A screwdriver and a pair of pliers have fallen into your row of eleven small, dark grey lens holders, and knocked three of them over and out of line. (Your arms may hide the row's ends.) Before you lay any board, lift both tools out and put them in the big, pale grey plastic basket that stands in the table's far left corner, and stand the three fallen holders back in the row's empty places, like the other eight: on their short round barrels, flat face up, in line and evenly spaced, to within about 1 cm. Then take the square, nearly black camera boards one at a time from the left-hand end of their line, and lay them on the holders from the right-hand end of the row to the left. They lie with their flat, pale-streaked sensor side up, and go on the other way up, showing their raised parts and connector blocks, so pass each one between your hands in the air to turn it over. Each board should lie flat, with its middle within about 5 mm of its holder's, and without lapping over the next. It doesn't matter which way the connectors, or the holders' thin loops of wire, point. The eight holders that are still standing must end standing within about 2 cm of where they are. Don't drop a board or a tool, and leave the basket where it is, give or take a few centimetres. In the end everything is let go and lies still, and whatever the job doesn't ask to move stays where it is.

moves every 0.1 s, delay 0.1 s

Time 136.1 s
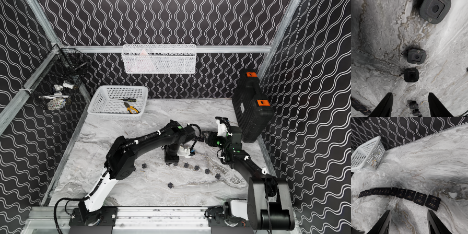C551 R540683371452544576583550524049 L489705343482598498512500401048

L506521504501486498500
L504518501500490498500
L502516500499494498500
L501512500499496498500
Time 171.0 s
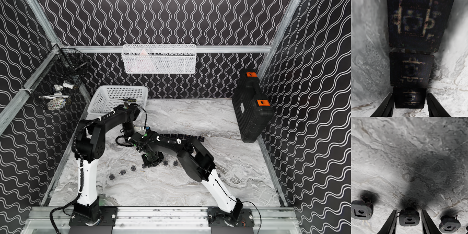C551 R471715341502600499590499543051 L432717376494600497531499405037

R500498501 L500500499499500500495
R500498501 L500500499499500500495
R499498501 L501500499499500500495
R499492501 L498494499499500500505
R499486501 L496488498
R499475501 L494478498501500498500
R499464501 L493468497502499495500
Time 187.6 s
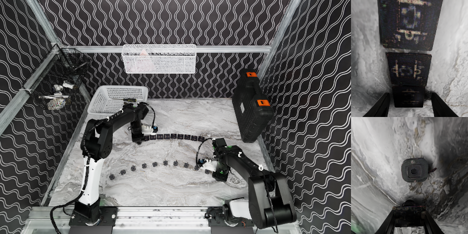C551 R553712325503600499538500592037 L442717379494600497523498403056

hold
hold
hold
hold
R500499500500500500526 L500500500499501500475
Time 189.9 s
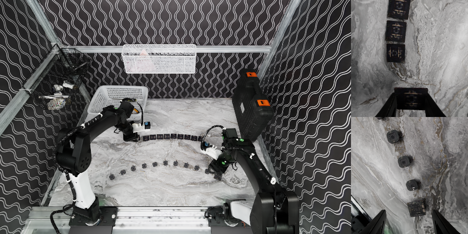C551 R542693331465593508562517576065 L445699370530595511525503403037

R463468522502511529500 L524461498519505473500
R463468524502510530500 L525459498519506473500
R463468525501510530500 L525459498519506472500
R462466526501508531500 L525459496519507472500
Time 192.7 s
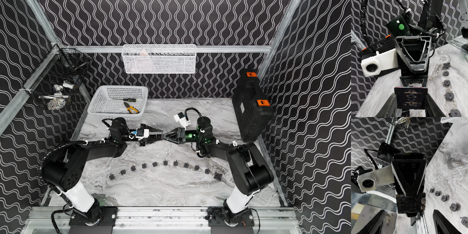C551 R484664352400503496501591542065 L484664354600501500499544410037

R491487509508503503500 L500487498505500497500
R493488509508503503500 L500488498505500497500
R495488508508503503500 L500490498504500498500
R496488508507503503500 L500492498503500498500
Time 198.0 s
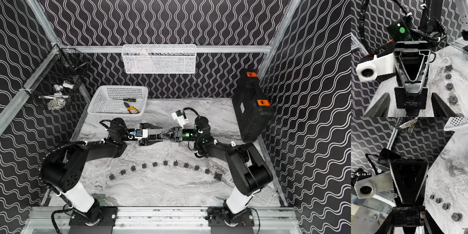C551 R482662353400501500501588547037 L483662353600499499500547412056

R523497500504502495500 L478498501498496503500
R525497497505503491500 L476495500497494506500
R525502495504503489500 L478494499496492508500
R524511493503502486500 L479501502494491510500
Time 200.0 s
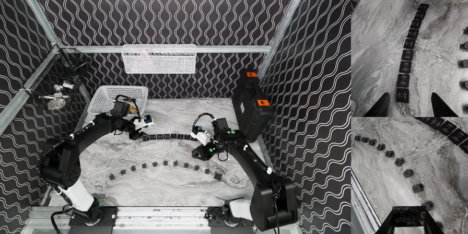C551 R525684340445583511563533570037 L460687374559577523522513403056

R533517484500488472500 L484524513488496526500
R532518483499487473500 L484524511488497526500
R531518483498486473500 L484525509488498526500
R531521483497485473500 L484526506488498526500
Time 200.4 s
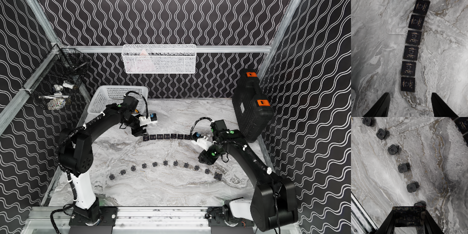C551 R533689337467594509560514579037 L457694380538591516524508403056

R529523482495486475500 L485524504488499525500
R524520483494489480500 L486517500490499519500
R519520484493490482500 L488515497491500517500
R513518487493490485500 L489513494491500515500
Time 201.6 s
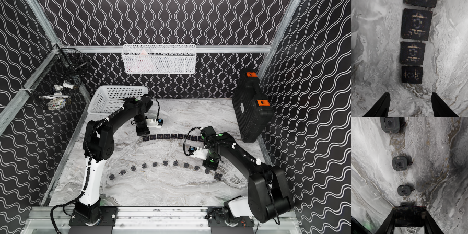C551 R540700334500600503540497592037 L453706383503600501521500402056

R504506493495498496500 L499504497497500504500
R504504493495499497500 L498501497498499502500
R504503492495500497500 L498499498
R503503492495500498500 L499499498
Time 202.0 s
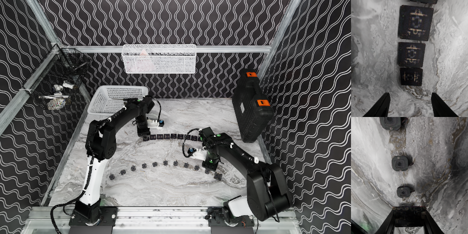C551 R541701334502600503539497592037 L453707382500600500521499402056

R503503492495500498500 L499499498
R503502492496500498500 L499499498
R502501493496500498500
R502500494
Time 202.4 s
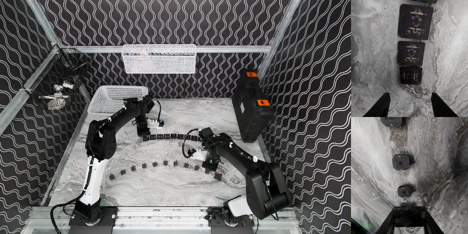C551 R541702333503600501538498592037 L453706382500600499521499402056

R501500496
hold
hold
hold
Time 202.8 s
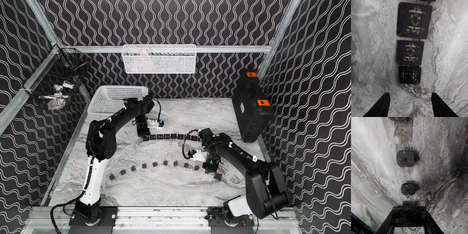C551 R541702332504600498538500592037 L452707382499600498522498402056

hold
hold
R499499502
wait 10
R496506509504500502500 L503506508502500499500
R492511517507500503500 L506511514505500498500
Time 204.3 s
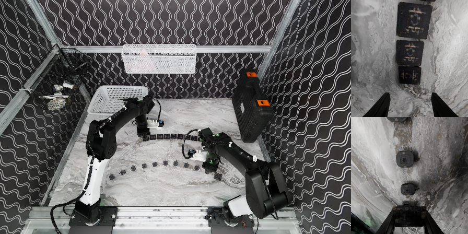C551 R541702332504600499538500592037 L453707382500600498522498402056

R492511516507500503500 L506512514505500498500
R495516507503500502500 L503516507502500499500
R499520497500500500500 L500518500
R501522492497500499500 L498521495498500501500
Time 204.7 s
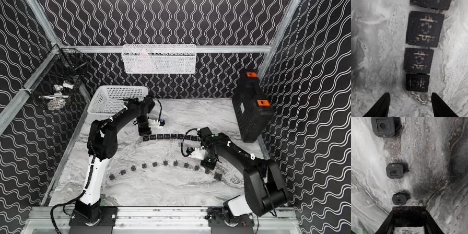C551 R539705337502600504538495592037 L454710385501600502522502402056

R502519492 L497520493497500501500
R502515494 L498517494
R502514494498500500500 L498515495498500501500
R503514493 L498515494497500501500
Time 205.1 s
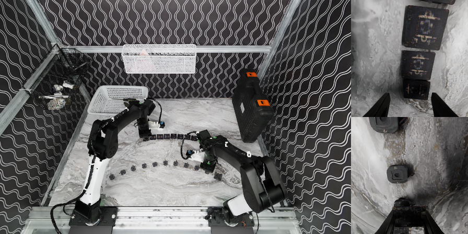C551 R539709335502600502538497592037 L453714384500600500522500402056

R503512493 L498512495
R504511491498500499500 L497512493
R504510490 L496512491
R504509490498500499500 L496510491497500501500
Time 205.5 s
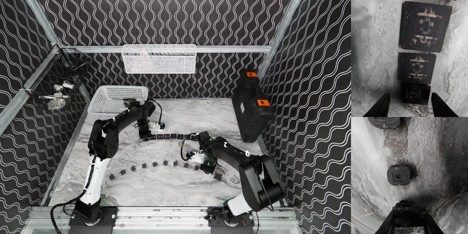C551 R540711334503600501538498593037 L453716383500600499521499402056

R503507492 L497506494
R502505494 L499502497
R502505495 L499501497
R502505495 L499501497
R502505495 L499502497
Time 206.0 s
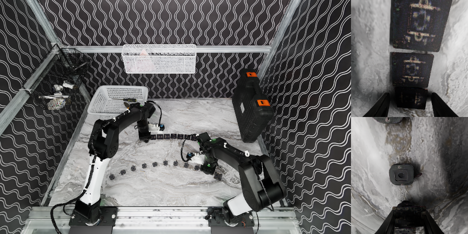C551 R540711333503600500538499593037 L453717382499600498522498402056

R502504495 L499502497
R501502497 L499501497
L499501498
L499501498
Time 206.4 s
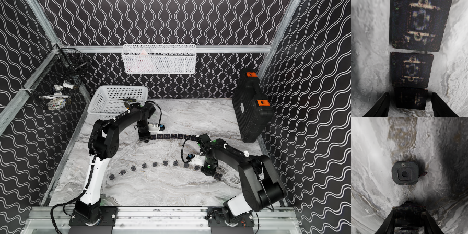C551 R540712332504600499538499593037 L453717382499600498522498402056

L499501498
R500500500500500500526 L499501497500500500475
R500500500500500500526 L499501498500500500475
R500500500500500500517 L500501496499500500485
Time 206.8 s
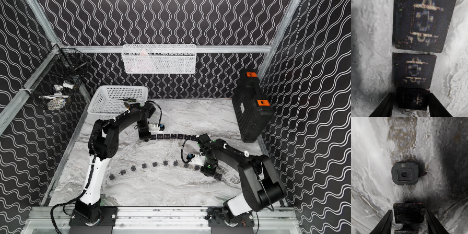C551 R540713332504600499538499593061 L453718382499600499521499402037

L500501497499500500495
L500500497499500500495
L500501497499500500495
R500493500 L498495497499500500505
R501487500 L497490497
R500477500500503503500 L494480496
R499469502501506507500 L492471496
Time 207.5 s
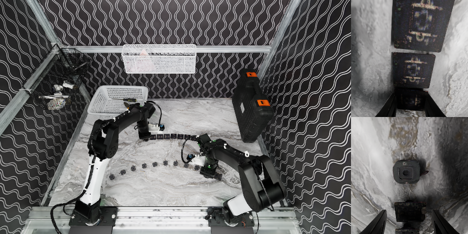C551 R541711331504600499538500592062 L452717382499600498521499402037

R496464504502511513500 L493463497503500493500
R493465503501515518500 L494455501508499486500
R486468503500516521500 L498450502513498480500
R479469505500515524500 L503449505517498477500
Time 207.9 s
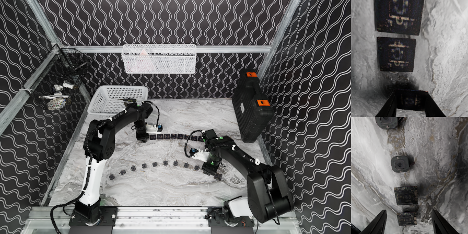C551 R541702333492600503549501587062 L449711377505600497523496403037

R474469508500515526500 L511454505518500475500
R471468511500514527500 L518459504518502474500
R469468513500514528500 L520460504518503474500
R468467515500513529500 L520460505519503474500
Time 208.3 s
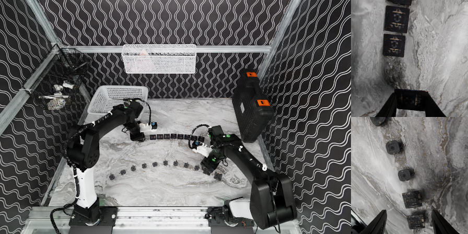C551 R535696335472596505560514579062 L451703372525596507524501403037

R468466516500512530505 L521457505520504473500
R467464518501512531505 L521455505520504473500
R466462520501510532500 L522454505520505473500
R465460521502509532500 L522454504520505473500
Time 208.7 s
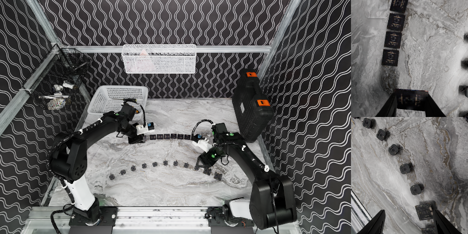C551 R528690337451587507565532569066 L455696368546587517523507403037

R465459522501508533500 L522453503520506473500
R465458523501507533500 L522453501520506473500
R466458524500506533500 L522451501520506473500
R466458524500505533500 L521450500520507473500
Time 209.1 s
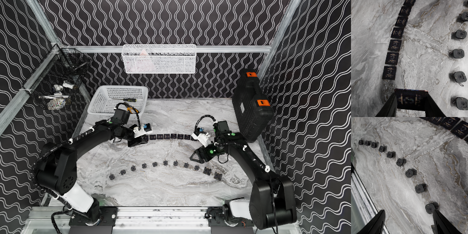C551 R520683341430571511560550562066 L460690363564573523520513403037

R466459523498503534500 L521449500520508473500
R465459522498502534500 L520448500520508473500
R465461520497500533500 L520447498520509473500
R466462518496498532500 L520446497521510473500
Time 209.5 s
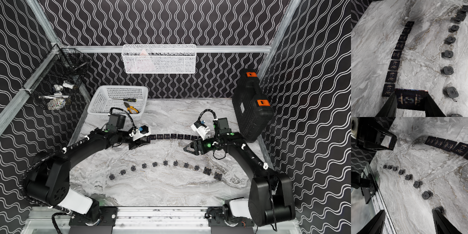C551 R511675347414550514548568556066 L465683359579555525517519403037

R467462517496496530500 L520445496521510474500
R469463516497495528500 L521445494521511474500
R472465514498494525500 L522444492522512475500
R474466512500494523500 L522445490522513475500
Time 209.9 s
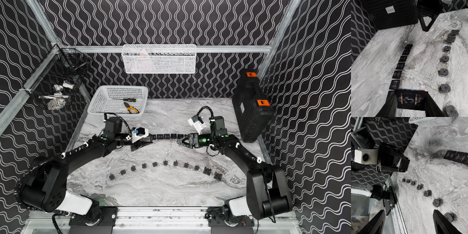C551 R502669351405528510530582550066 L470677357591535524515526405037

R475469510501493520500 L524447490522513477500
R476471508501493519500 L524449491521513478500
R476475505502492517500 L524458495520513480500
R477479502502493516500 L523468498518512482500
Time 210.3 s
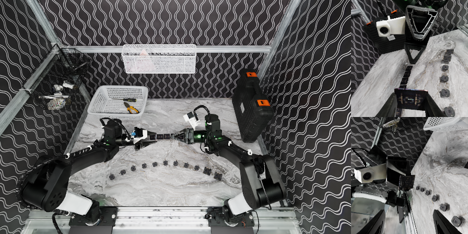C551 R494665354401513505514588545066 L477668353598514516510536407037

R478482500503494512500 L519475500515509486500
R481483500505495510500 L514475499514506489500
R484484500506497507500 L510474500513504490500
R488486502506498506500 L508476501512503492500
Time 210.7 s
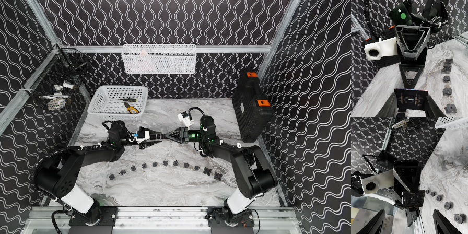C551 R488664353400504500504590543066 L482666353599504509507541409037

R489488503506499504500 L505481502509502494500
R490489505506500503500 L504482503508501495500
R490490506506501503500 L502482503507500496500
R491489507507501503500 L502484504507500496500
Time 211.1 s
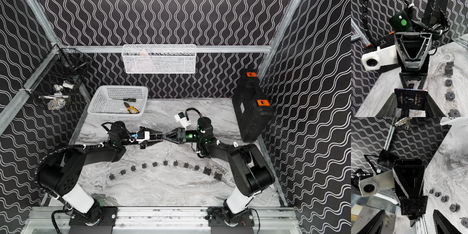C551 R485664352400503498502591542066 L483665353600502508506543410037

R492489508507501503500 L502485504506500496500
R492488509507501503500 L502485504506500497500
R494488509507501503500 L502486503506500497500
R495488508507502503500 L502489503505500498500
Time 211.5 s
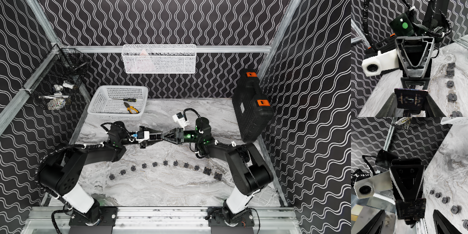C551 R483664352400503498502591542066 L484663353600500508507546411037

R497489507507502503500 L501492501503500498500
R497489507507501503500 L501496501
R498489507507501503500
R498489506507501503500
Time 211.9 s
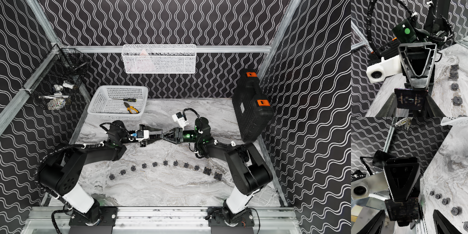C551 R482663352400503498502590543066 L484661353600498507508548413037

R498490505506501502500
R499493504504500502500 L500502501
R499496503 L500502501
R500500501
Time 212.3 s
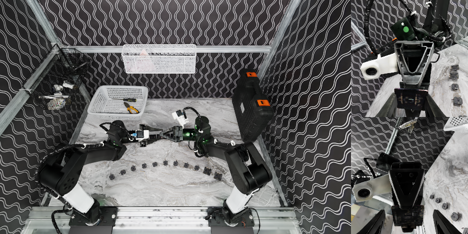C551 R482661354400500499500588548066 L484661353600498507508548413037

hold
hold
hold
hold
R501501499500500499466
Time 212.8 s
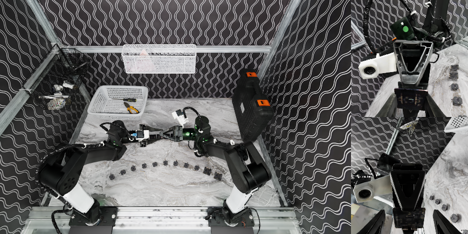C551 R482661354400500499500588548066 L484661353600498507508548413037

R501501500500500499466
R501501500500500499480
hold
hold
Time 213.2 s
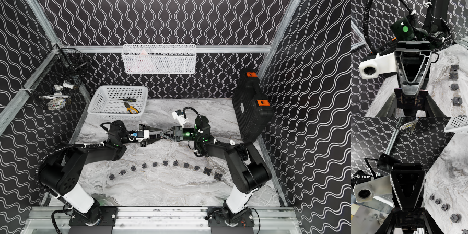C551 R482661354400500499500588548037 L484661353600498507508548413037

hold
R500500499500500500506 L500500500500500501521
L500500500500500501521
L499499500500500500514
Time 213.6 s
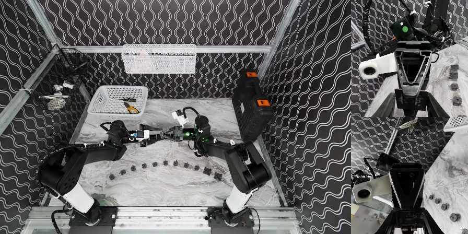C551 R482662354400501499500588547037 L484661354600498507507547412056

L499499499
R500498499
R500498499
R507498500 L494499499
R514498499 L489499499
R518499498502501497500 L484499498500499501500
R521499497503502494500 L478499498499498503500
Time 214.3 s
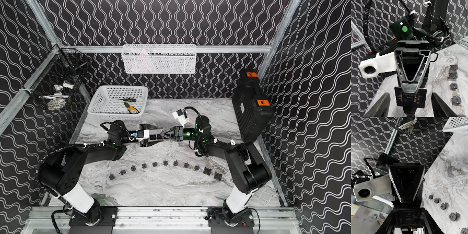C551 R484661355400501501501588548037 L483661354600498507507547412056

R521502495503502491500 L476500497496495506500
R520507494503502489500 L477503497494494508500
R520515494502502486500 L479512500491493511500
R519517493502502485500 L480522505488491513500
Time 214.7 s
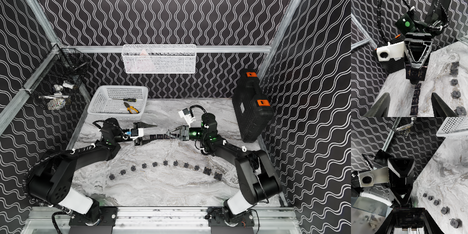C551 R491660354401510505511584553037 L476658354599503513510548413056

R520519492503501483500 L483530512485490515500
R520521491503501482500 L485530517486489516500
R522525490504501479500 L487528520487489518500
R524528487504501476500 L487529521487489519500
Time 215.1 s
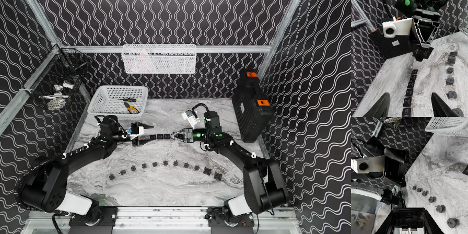C551 R497664353403525508525578557037 L473665358596519520512538408056

R526530485505499474500 L488532521486489520500
R527531483505498472500 L488536521485489521500
R527531483505496471500 L488541520484490522500
R528531481505495470500 L489541519484491523500
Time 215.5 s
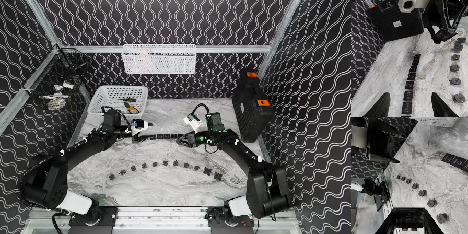C551 R504671349412547510542565563037 L470670365589538527515531406056

R527529482505494470500 L490539517485492523500
R527527482504493471500 L491537516486493523500
R527526483504491471500 L491537513486494523500
R526525483503490471500 L492537512485495523500
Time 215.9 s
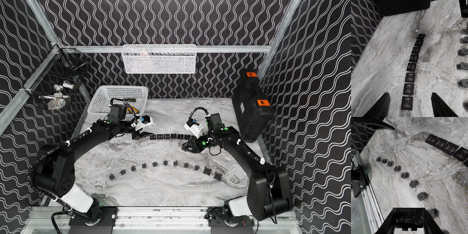C551 R512678346428569510555547569037 L468678373576558529518524404056

R524525482502489471500 L491537511485495524500
R524525482502488472500 L490536511485496524500
R525525483501487472500 L490536509485496524500
R525525485500487472500 L489536508485497524500
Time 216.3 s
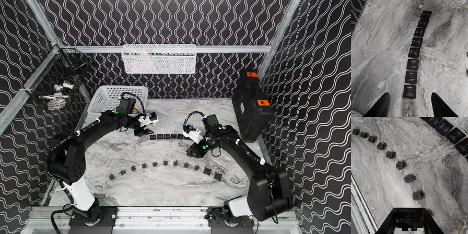C551 R518684342448585507556528578037 L467685379561575525518517403056

R524525486499486473500 L489537506485498524500
R524526486498485473500 L488537504485498525500
R523527486498485473500 L488537502485499525500
R521525487498485475500 L488536499485499524500
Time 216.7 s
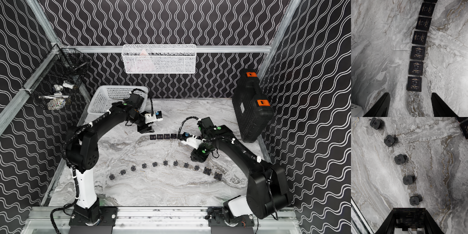C551 R523690340469595504549512586037 L466693385543588518518511402056

R517520489497488480500 L488530495487500519500
R515520491496490483500 L488528490487500517500
R512519491495491484500 L489525488488501515500
R509519490495491485500 L492523490490501513500
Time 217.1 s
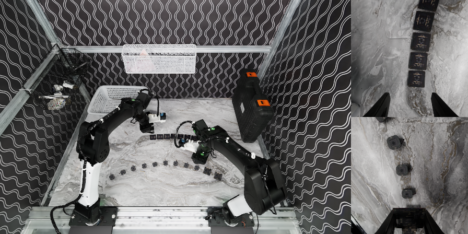C551 R525695340485599504540503592037 L464698387528595511517506402056

R508517490495491486500 L493522489490501512500
R508515491495493489500 L493521488491501511500
R508515492495494490500 L494520490492501509500
R507515492495495491500 L495519490492501508500
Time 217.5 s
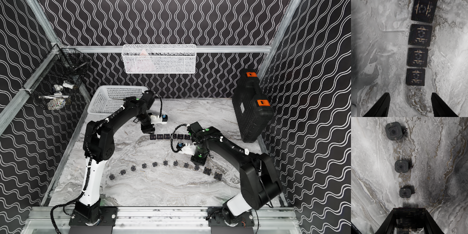C551 R526698339494600503532499595037 L464702386520598506516503401056

R506515491495496492500 L495518491493501507500
R505512491495497493500 L496515491494501505500
R506510491495498495500 L496513490494501504500
R506509490494499496500 L497511491494500503500
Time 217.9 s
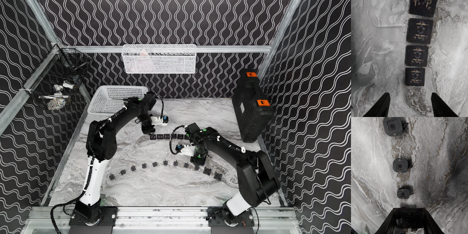C551 R526700340497600503529498596037 L463704386517598505515502401056

R505509490494500496500 L497511491494500503500
R505509490494500496500 L497511492495501503500
R505509490494500496500 L497511492495501503500
R505507490495500497500 L498510493496501502500
